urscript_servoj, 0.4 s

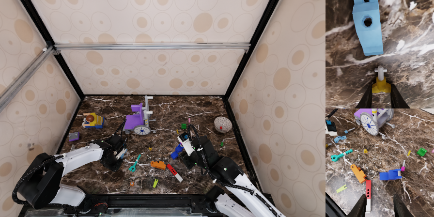R joints 37 42 44 -47 -1 -1, 191 -162 198, 56 43 -71, 61 -79 0, 41. L joints -31 85 40 -46 0 -4, 181 201 17, -1 0 -100, -44 -90 0, 27. Camera -109 -58 888, 64 -1 -77, 0 -100 1
servoj([0.6442, 0.7379, 0.7750, -0.8212, -0.0104, -0.0108]) # right
rq_move(144) # right
servoj([-0.5366, 1.4779, 0.6966, -0.8038, 0.0014, -0.0673]) # left
rq_move(183) # left

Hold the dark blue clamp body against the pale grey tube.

rq_move(147) # right
servoj([-0.5342, 1.4537, 0.7290, -0.8591, 0.0013, -0.0624]) # left
rq_move(198) # left
